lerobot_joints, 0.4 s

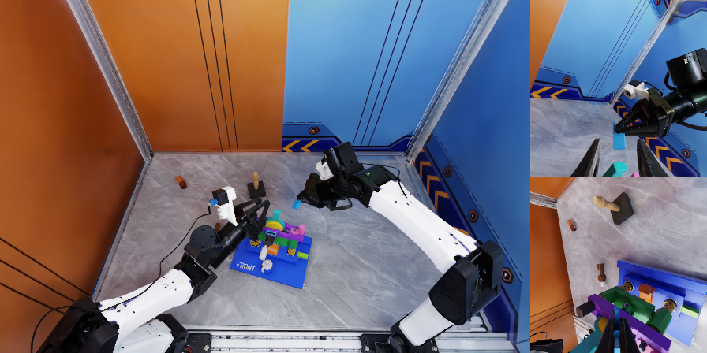R joints 30 93 88 -47 -20 51, 339 -49 237, 34 57 -75, -12 -76 -64, 3. L joints -37 64 25 48 3 -32, 282 67 285, 74 -65 16, -62 -59 51, 35. Camera -135 49 872, 66 1 -75, 1 -100 -1
{"right_j1.pos": 29.6, "right_j2.pos": 93.1, "right_j3.pos": 87.7, "right_j4.pos": -47.4, "right_j5.pos": -20.2, "right_j6.pos": 50.5, "right_grip.pos": 4, "left_j1.pos": -37.4, "left_j2.pos": 64.2, "left_j3.pos": 25.2, "left_j4.pos": 47.8, "left_j5.pos": 2.6, "left_j6.pos": -32.2, "left_grip.pos": 39}

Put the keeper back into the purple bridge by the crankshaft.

{"right_j1.pos": 32.2, "right_j2.pos": 90.7, "right_j3.pos": 88.6, "right_j4.pos": -32.5, "right_j5.pos": -24.2, "right_j6.pos": 82.1, "right_grip.pos": 0, "left_j1.pos": -37.6, "left_j2.pos": 64.9, "left_j3.pos": 25.4, "left_j4.pos": 51.5, "left_j5.pos": 1.1, "left_j6.pos": -32.3, "left_grip.pos": 39}
